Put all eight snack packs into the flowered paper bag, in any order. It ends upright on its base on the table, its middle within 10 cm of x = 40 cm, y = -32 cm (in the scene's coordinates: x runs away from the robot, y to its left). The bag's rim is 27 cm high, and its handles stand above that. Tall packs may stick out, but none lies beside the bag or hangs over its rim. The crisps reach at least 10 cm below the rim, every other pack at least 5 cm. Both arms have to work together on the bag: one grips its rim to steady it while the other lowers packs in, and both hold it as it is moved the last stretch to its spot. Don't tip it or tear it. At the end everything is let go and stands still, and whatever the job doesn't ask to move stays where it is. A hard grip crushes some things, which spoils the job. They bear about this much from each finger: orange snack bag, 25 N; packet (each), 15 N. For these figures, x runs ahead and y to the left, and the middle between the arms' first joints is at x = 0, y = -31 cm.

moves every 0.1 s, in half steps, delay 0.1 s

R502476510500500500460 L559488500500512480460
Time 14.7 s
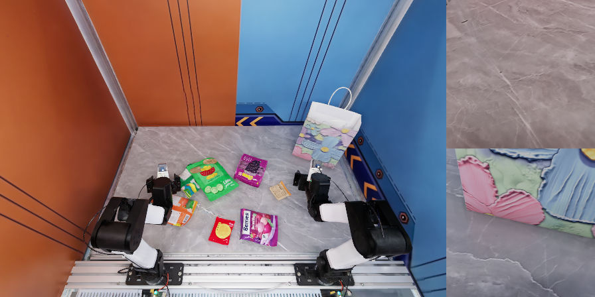C550 R596700377523539589597492478092 L430702375473537589596516522092

R506454520500502500460 L619476498503526460460
R509428530503502499466 L664464485499534443477
R511404540507504499486 L674456477497536433500
R512408532504504500493 L666464456487532431500
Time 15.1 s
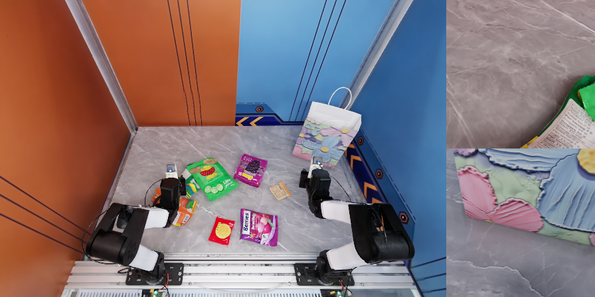C550 R597693381524539589597492478040 L452699372496541591600497506051

R514418524 L661476438478530431500
R516424514 L650488413467530435500
R515420511500504500500 L640490400460528438500
R513416506 L623494386453526442500
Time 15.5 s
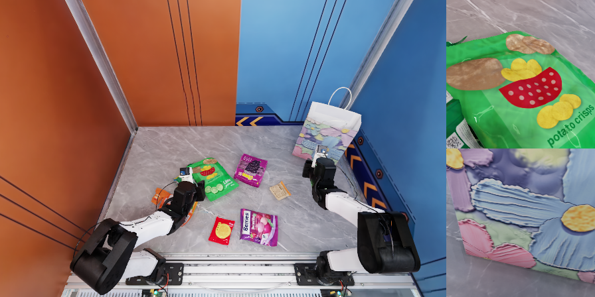C550 R599682384525539589597492476040 L477696360527548584593466489051

R514412504 L612496375449524447500
R515410500500504500500 L594504362444520453500
R515406496 L580508354439520460500
R515406491 L558514349433516468500
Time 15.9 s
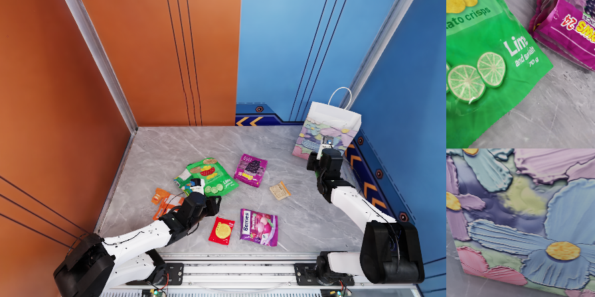C550 R601670385526539588596492475040 L494696338551557565581442487051

R518406484498504499500 L540520345430514476500
R518408479497506501500 L518528340428512485500
R517408477496506500500 L502534337427510492500
R518414473495506502500 L487546365437506498500
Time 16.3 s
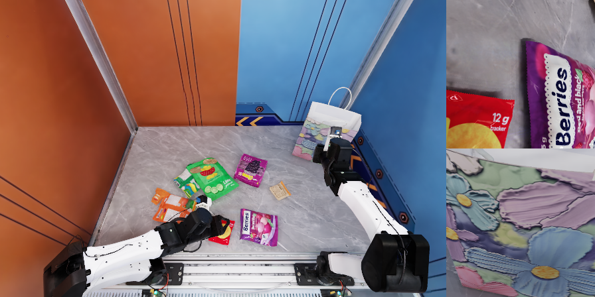C550 R603657384528540587596492473040 L500699314564567538573432499051

R522416470493506501500 L478560392446502504500
R523418468492508503500 L477578439461498509500
R523418468494506504500 L483582470474498508500
R524418471495508507500 L496558505486498502500
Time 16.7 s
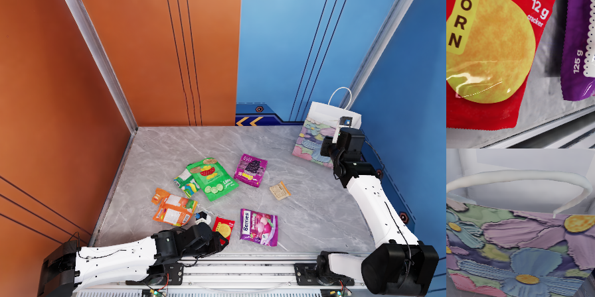C550 R606645381530543585595491471040 L497709301562575523575435512051

R525422474495508507500 L513530525493500495500
R525424483494510508500 L523502547500500491500
R500500500500500500500 L500500500500500500500
R500500500500500500500 L500500500500500500500
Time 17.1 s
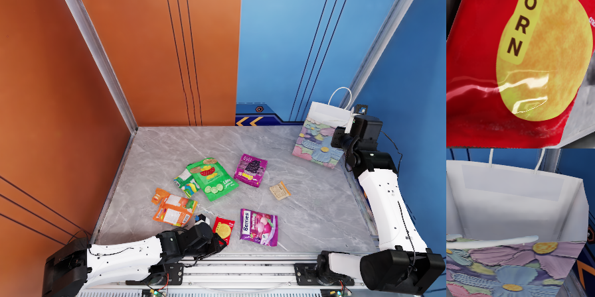C550 R610633380533543584594492467040 L498713305561576522574435517050

R497512497 L488506477499504506500
R500470500507500499500 L485512494497498507500
R500464500509500500500 L486514498497498507500
R499464502509500500500 L487512499498498505500
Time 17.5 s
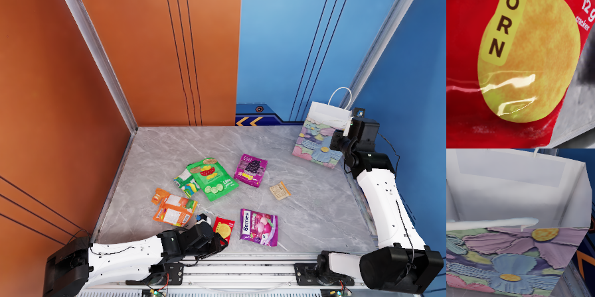C550 R610639379533547582594491468040 L498712302561576521575436514050

R500464500509500500500 L487512499498498505500
R500468500509500500500 L488510497498498505500
R498476499507500499500 L490510498
R498484499 L494506499
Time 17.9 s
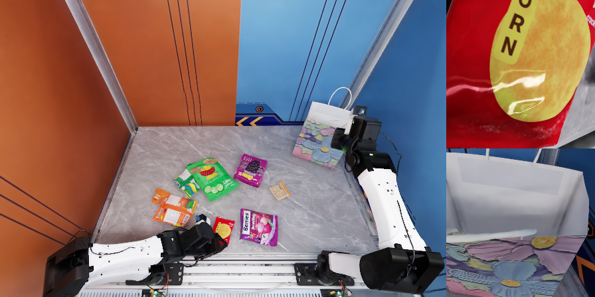C550 R610636379533545583594492467040 L497713302560577520576437515050

R498488499 L494506499
R500488500 L494504499
R500492500 L494506499
R498494499 L494504499
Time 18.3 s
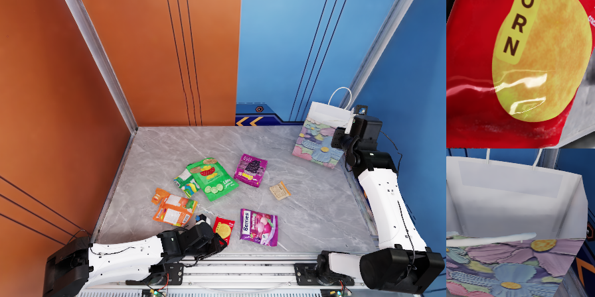C550 R610636379533544583594492467040 L497713302560577520576437515050

R498494499 L496504500
R500494500 L496504500
R500494500 L496504500
L496504500
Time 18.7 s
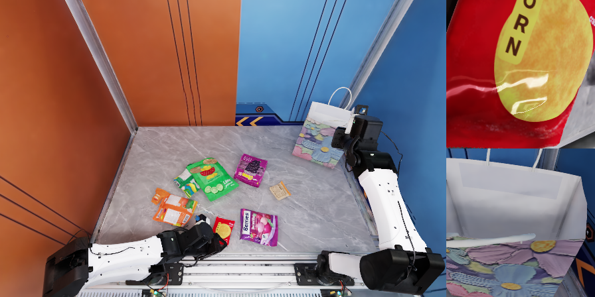C550 R610635379533544584594492467040 L497713302560577520576437515050

L496504498
L498504499
L498504499
R501482492495500502500 L506498507501502498500
R504462482491500505500 L512492516502504496500
R508452482489500506500 L518492534502504495500
